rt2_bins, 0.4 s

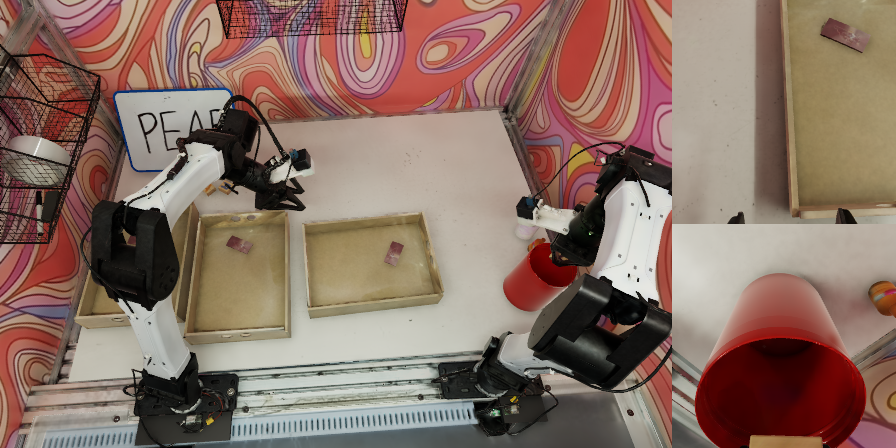R 186 -434 178, 2 -2 -100, 76 -65 3, 28. L 365 70 150, 0 -70 -71, -100 -1 2, 39. Camera -136 -4 870, 51 -1 -86, -5 -100 -2

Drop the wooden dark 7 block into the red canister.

0 128 128 128 128 127 128 149 128 128 128 128 128 128 152
